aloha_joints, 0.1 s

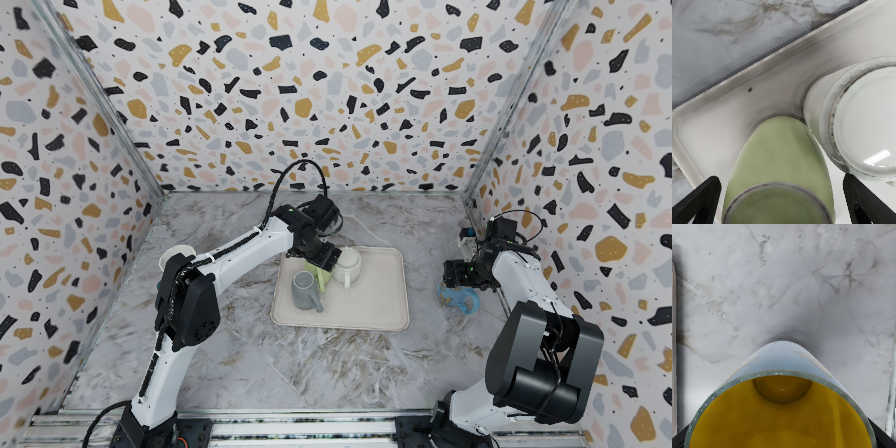R joints -21 92 64 -44 -7 -20, 335 -410 94, 34 0 -94, 1 -100 0, 84. L joints -41 132 118 -58 -4 -10, 405 -25 90, 29 -16 -94, -49 -87 0, 87. Camera -59 -55 792, 64 -2 -77, -1 -100 2
[-0.714, 2.297, 2.065, -1.018, -0.069, -0.173, 0.91, -0.367, 1.605, 1.125, -0.769, -0.128, -0.343, 0.89]

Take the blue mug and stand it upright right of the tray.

[-0.713, 2.291, 2.055, -1.027, -0.070, -0.172, 0.49, -0.365, 1.599, 1.111, -0.770, -0.125, -0.341, 1.00]
